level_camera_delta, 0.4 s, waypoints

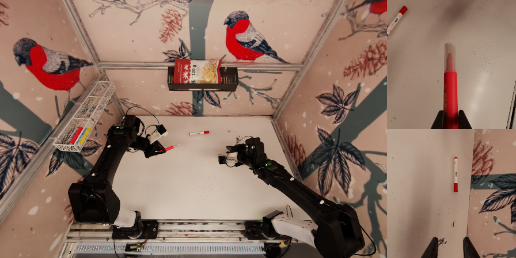R 187 689 430, -44 56 70, -8 -80 59, 27. L -143 649 402, 68 72 17, 45 -22 -87, 14. Camera 874, 1 77 64, 100 -1 0

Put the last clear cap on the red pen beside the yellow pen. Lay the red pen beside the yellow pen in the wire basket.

R513518489493495498501 L447477491500478510486
